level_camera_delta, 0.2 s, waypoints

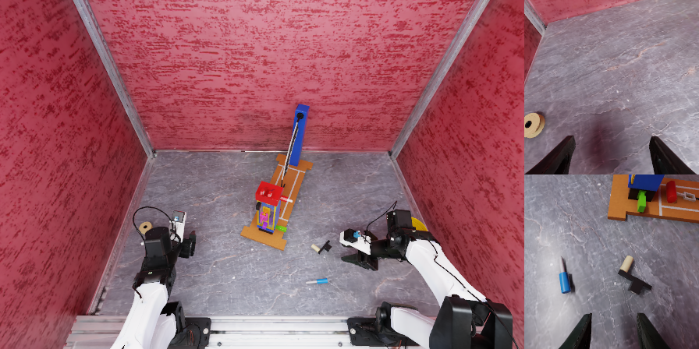R 280 794 335, -65 72 23, 26 -7 96, 39. L -262 796 403, 1 55 84, 98 16 -12, 68. Camera 893, 1 77 64, 100 -1 0

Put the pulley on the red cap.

R494511471494485504499 L474512505498502497501
